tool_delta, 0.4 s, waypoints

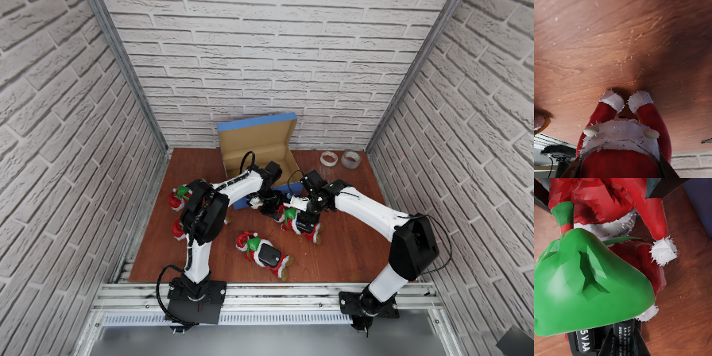R 180 775 408, -21 97 16, 33 -8 94, 13. L 81 794 427, 45 88 -15, 35 -1 94, 48. Camera 886, 3 79 61, 100 -4 0

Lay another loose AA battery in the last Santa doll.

R503499502500500501496 L501500501501500499495
